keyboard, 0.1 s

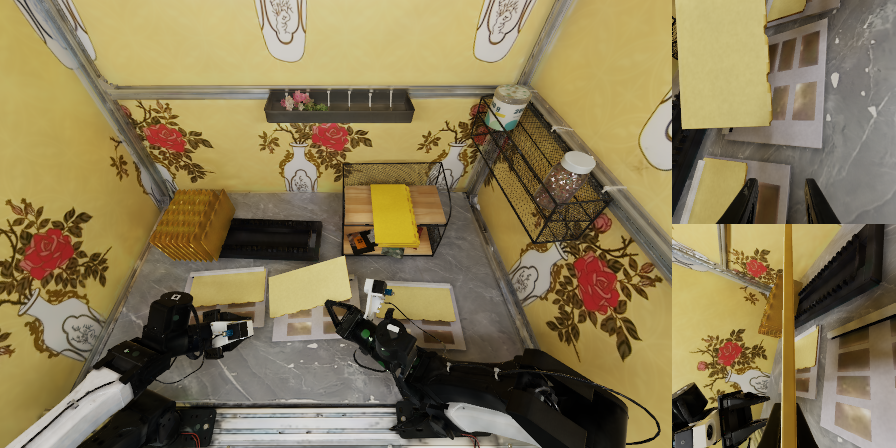R -16 651 291, -73 13 67, 35 92 20, 4. L -219 696 257, 68 60 41, 17 42 -89, 32. Camera 799, 0 77 64, 100 1 0

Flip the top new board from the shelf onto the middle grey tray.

R> a1 f7 k3 e1 j1 x4 L> d6 f9 k3
